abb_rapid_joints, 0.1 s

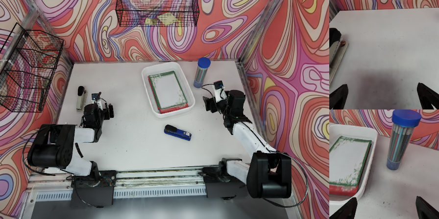R joints -2 67 30 7 -17 -15, 355 -270 162, 85 25 -46, 33 -94 9, 80. L joints -4 89 18 42 -10 1, 365 307 70, 87 11 -47, 8 -99 -8, 91. Camera -128 -10 900, 49 -3 -87, -3 -100 1
T_ROB_R: MoveAbsJ [-2.0,66.8,30.1,7.2,-16.6,-15.0], vmax, fine, tool0;
T_ROB_R: g_MoveTo 80.2;
T_ROB_L: MoveAbsJ [-4.2,88.7,18.5,41.7,-9.9,1.1], vmax, fine, tool0;
T_ROB_L: g_MoveTo 91.4;

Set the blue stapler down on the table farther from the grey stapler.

T_ROB_R: MoveAbsJ [0.4,61.8,36.8,-21.2,-24.2,-30.7], vmax, fine, tool0;
T_ROB_R: g_MoveTo 79.9;
